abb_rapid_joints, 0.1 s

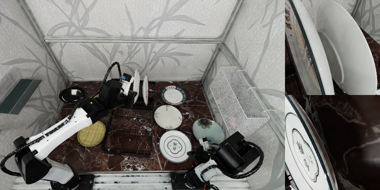R joints -61 93 29 -56 -38 -40, 135 -332 24, 35 65 -68, -37 -57 -73, 6. L joints -43 86 82 -22 -2 -14, 345 -14 330, 68 -59 -44, -56 -80 20, 5. Camera -114 -41 887, 63 -2 -78, -1 -100 1
T_ROB_R: MoveAbsJ [-60.5,92.8,28.7,-56.0,-38.2,-40.1], vmax, fine, tool0;
T_ROB_R: g_MoveTo 6.4;
T_ROB_L: MoveAbsJ [-42.7,86.1,81.7,-21.7,-1.8,-14.3], vmax, fine, tool0;
T_ROB_L: g_MoveTo 5.4;

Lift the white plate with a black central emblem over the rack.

T_ROB_R: MoveAbsJ [-60.7,93.1,28.8,-53.2,-37.9,-40.1], vmax, fine, tool0;
T_ROB_R: g_MoveTo 0.0;
T_ROB_L: MoveAbsJ [-42.7,84.5,80.2,-20.5,-1.3,-13.1], vmax, fine, tool0;
T_ROB_L: g_MoveTo 0.0;
